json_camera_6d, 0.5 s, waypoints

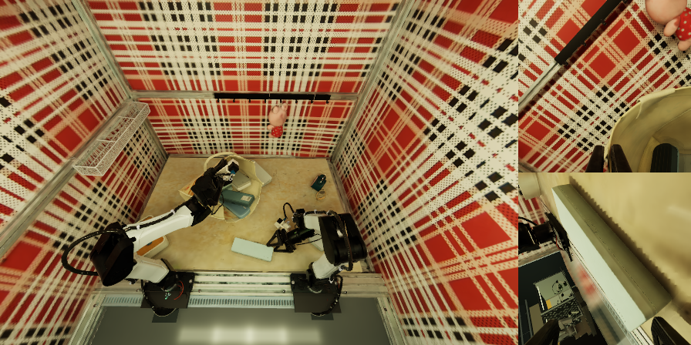R 64 340 809, -85 50 18, 49 62 61, 66. L -152 -45 759, 15 -80 58, 70 50 51, 5. Camera 895, 1 -64 -77
{"right": {"position": [0.064, 0.340, 0.809], "rotation": [-0.192, -0.601, 0.776, 0.493, 0.625, 0.606], "gripper": 0.066}, "left": {"position": [-0.152, -0.045, 0.759], "rotation": [0.699, -0.325, -0.637, 0.699, 0.498, 0.513], "gripper": 0.005}}

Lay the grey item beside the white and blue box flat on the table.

{"right": {"position": [0.049, 0.276, 0.829], "rotation": [-0.237, -0.930, 0.280, 0.584, 0.094, 0.806], "gripper": 0.067}, "left": {"position": [-0.145, -0.039, 0.763], "rotation": [0.702, -0.319, -0.637, 0.691, 0.525, 0.498], "gripper": 0.000}}
